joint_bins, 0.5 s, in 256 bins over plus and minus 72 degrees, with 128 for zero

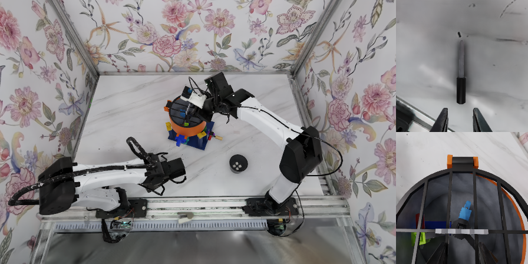R joints 36 97 84 -36 -18 -29, 338 11 210, 31 62 -72, 93 -34 11, 33. L joints -69 72 40 -61 -17 -103, 106 169 56, 24 17 -96, 57 -82 0, 27. Camera -159 4 903, 50 -1 -87, -1 -100 0

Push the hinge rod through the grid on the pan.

125 133 131 125 117 129 0 128 128 128 128 128 128 70
